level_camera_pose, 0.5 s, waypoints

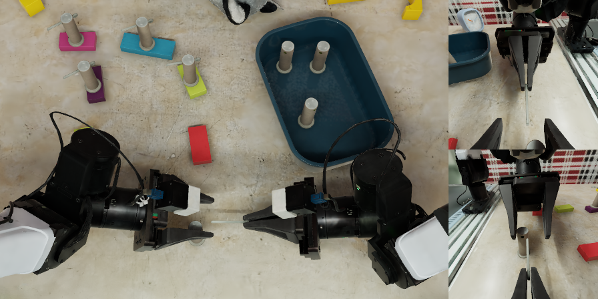R 37 783 193, -98 20 0, 0 0 100, 3. L -32 775 197, 93 37 -1, -3 5 -100, 43. Camera 853, 0 93 36, 100 0 0
R509696298402520500500500600003 L492694299593537499497505400043

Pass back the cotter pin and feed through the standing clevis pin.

R507698296402521501501499600000 L489704296591542497497500400044
